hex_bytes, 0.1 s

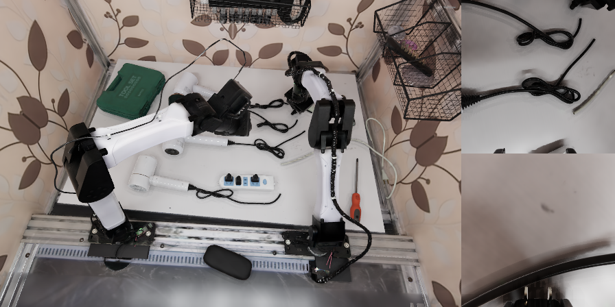R 280 816 638, 16 98 13, 63 0 -78, 27. L 44 640 432, 43 80 41, 90 -37 -23, 38. Camera 833, 1 88 47, 100 -1 0

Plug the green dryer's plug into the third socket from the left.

7BC7E77278C480486BD3380080080080080080096C
